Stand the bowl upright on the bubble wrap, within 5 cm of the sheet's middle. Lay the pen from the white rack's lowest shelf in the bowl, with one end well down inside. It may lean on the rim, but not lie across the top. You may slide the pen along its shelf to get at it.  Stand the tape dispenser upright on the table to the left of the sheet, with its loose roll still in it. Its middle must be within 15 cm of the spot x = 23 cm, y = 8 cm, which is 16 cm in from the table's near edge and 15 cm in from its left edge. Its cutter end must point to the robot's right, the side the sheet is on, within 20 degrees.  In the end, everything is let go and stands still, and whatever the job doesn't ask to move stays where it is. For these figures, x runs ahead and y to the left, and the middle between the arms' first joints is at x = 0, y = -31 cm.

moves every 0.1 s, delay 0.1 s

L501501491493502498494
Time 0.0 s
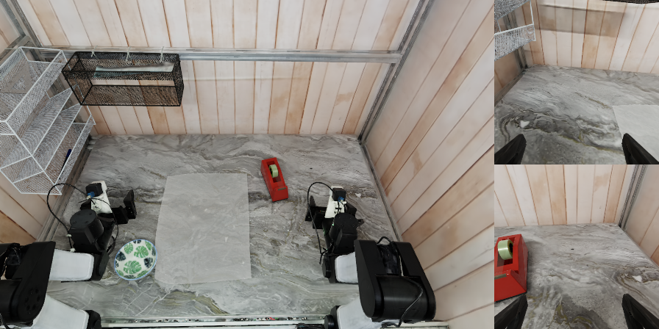C551 R568690373502526597600502497093 L402684370493522597599493508093

L502501482487504497494
L503500469478507495487
L503505460470509493490
L506518454461512491486
L510529449455514490491
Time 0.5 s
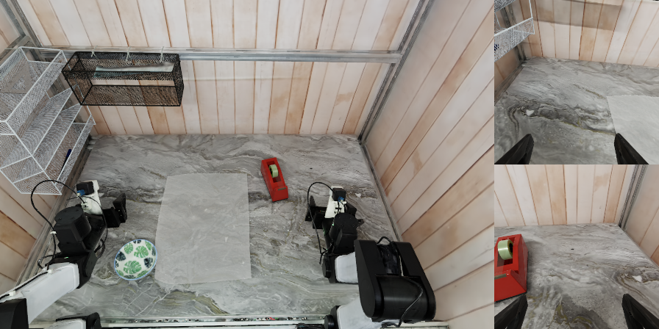C551 R568690373502526597600502497093 L401677361500537593599490505074

L513539442451515490486
L515539437451516489491
L516535435453516489487
L516531434456516488491
L516530437459515488489
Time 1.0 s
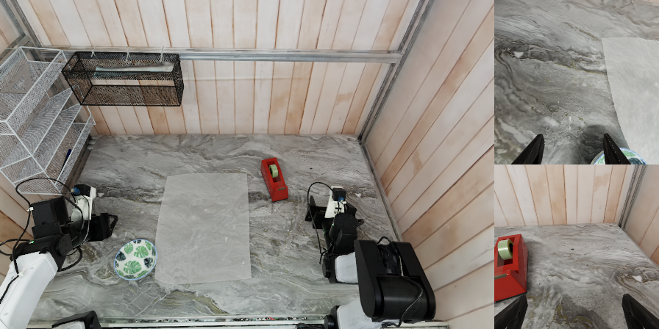C551 R568690373502526597600502497093 L402688343519581555597477499051

L515527439462514489493
L514519450470512490493
L512512460477511492500
L509504474486507494500
L507498484493505496500
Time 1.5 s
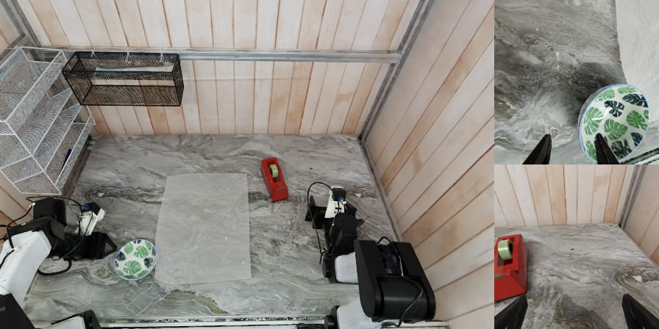C551 R568690373502526597600502497093 L405697330532592523595468498043

L504495492497503497500
L503494496499502497500
L502493498
L503494498
L503495498
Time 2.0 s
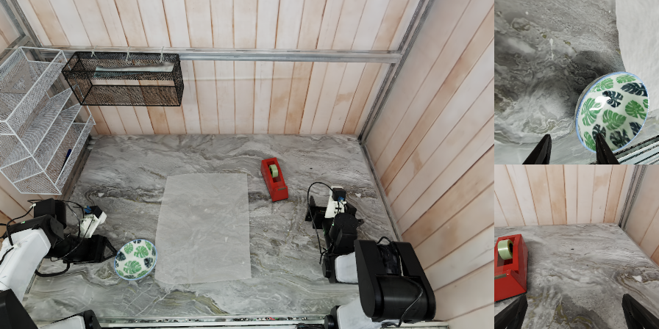C551 R568690373502526597600502497093 L406696329533592521594467496043

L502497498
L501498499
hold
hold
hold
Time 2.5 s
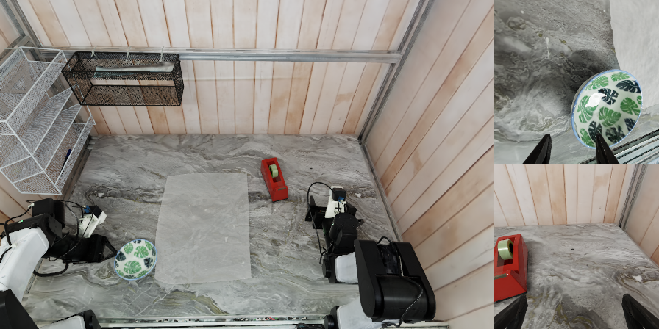C551 R568690373502526597600502497093 L407696328535591521594465496043

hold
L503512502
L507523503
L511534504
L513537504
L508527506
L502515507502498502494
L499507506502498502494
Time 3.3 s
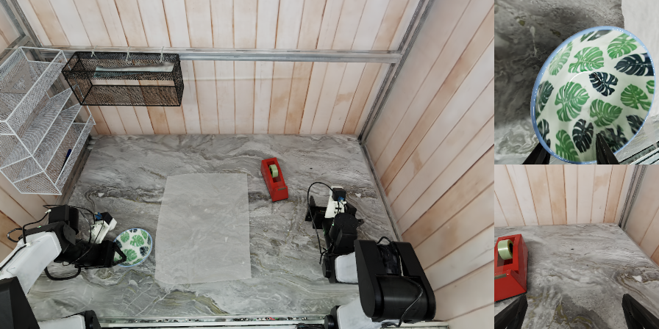C551 R568690373502526597600502497093 L410705329536591520593464496038

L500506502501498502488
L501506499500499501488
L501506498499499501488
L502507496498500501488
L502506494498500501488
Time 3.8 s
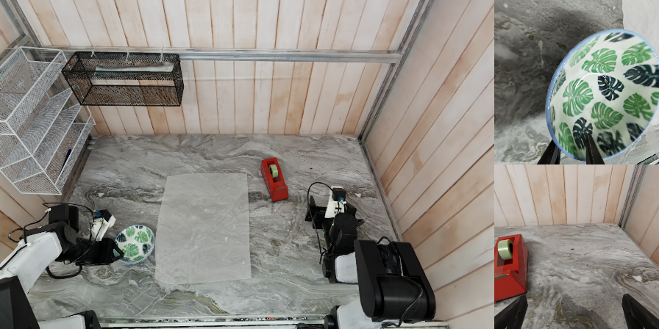C551 R568690373502526597600502497093 L410706331535591523594465496017

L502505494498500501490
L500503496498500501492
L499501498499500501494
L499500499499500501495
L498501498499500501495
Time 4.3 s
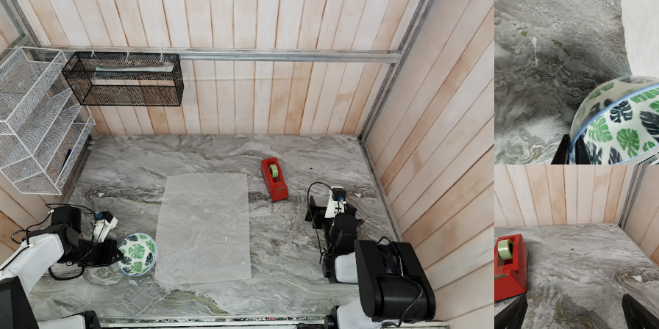C551 R568690373502526597600502497093 L411706330537590523593463496006

L497502497498500502495
L497502498499500502495
L497502498499500502495
L497492498499500502504
L497482497
L497473498
L500465502
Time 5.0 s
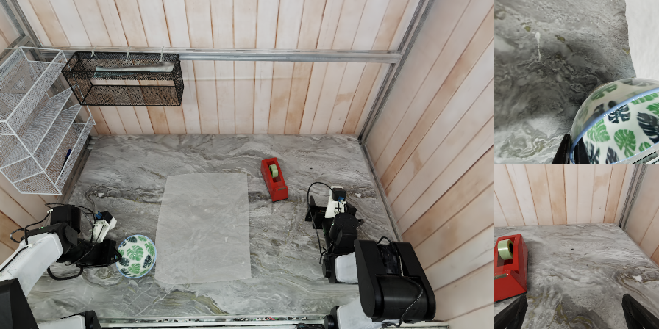C551 R568690373502526597600502497093 L409704327531594516595469499006

L504468507504501497500
L506474511506501495500
L508482510507501494500
L508484511507501494500
L508484513508500494500
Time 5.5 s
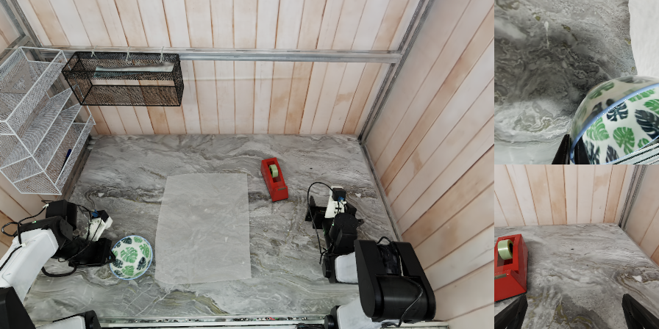C551 R568690373502526597600502497093 L408701326530594514595470500005

L507484514509500495500
L507485514509500495500
L508488512507500494500
L507493508504500494500
L505496505502500496500
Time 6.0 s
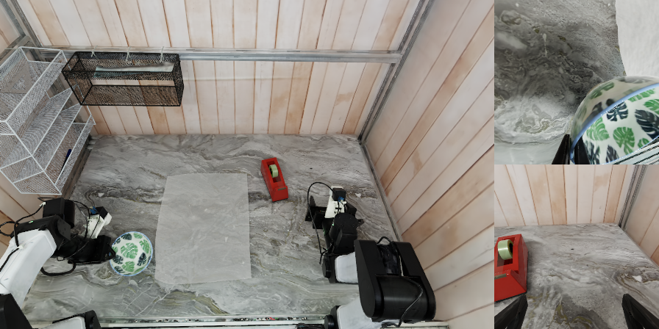C551 R568690373502526597600502497093 L409697328532593519595468497005

L503499503
L501500503
hold
hold
hold
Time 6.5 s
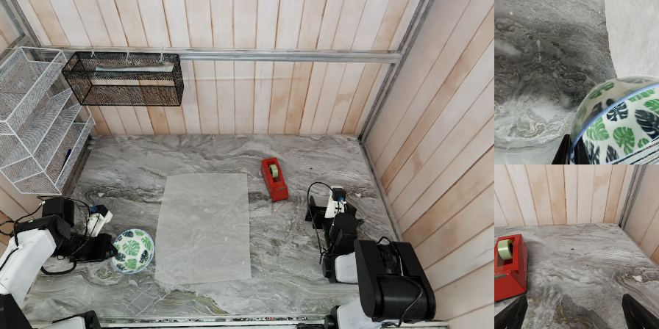C551 R568690373502526597600502497093 L410697329534592521594466497005

hold
hold
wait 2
L512500510497503501500
L524500521494505502500
L539500535491508504500
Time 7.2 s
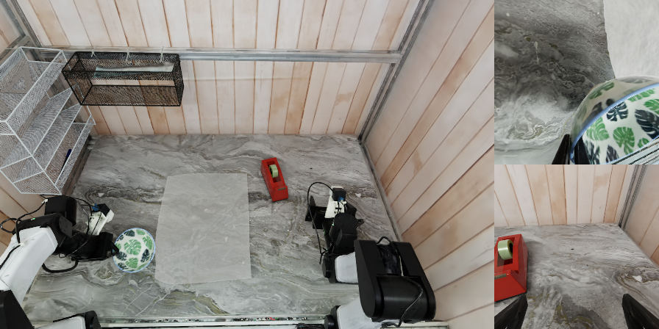C551 R568690373502526597600502497093 L414697332536592516593465493005

L544500542489507506500
L546500547487506507500
L545501546486505508500
L544502542485505508500
L544502537483505509500
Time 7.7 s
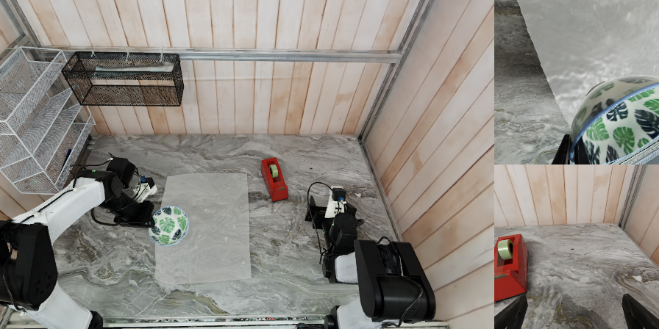C551 R568690373502526597600502497093 L436696357533594500593467483005

L542504531482506509500
L540505527481507509500
L523516510484505509500
L507525495486503508500
L492527481487501508500
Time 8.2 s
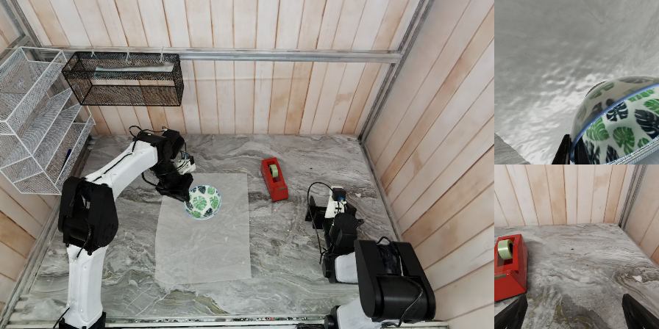C551 R568690373502526597600502497093 L455701373528594484592469478005

L490524484491500507500
L490517489494500506500
L490512490495500505500
L490510490496500505533
L491510490496501505533
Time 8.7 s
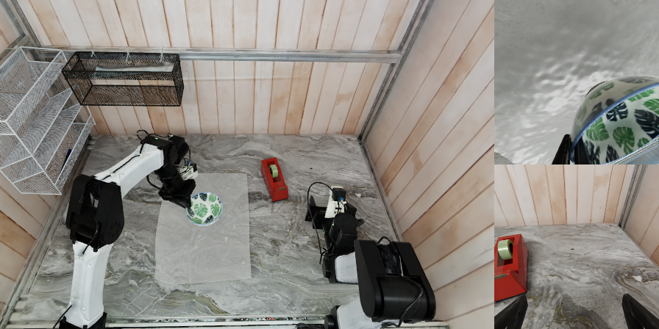C551 R568690373502526597600502497093 L455703372527594481593469479018

L491510490496501505520
L490510490495500505500
L491509491496500504500
L492507492497500504500
L494505494497501503500
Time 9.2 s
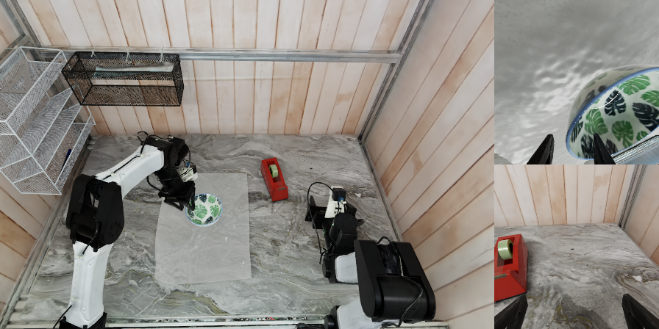C551 R568690373502526597600502497093 L454706370525594478593471480038

L496502497
L498500499
hold
hold
L500500502
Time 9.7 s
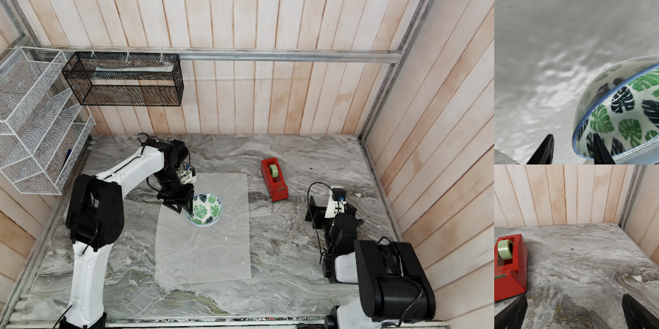C551 R568690373502526597600502497093 L453706369523594477594472480038

L501500502
L501499503
L501499502
hold
hold
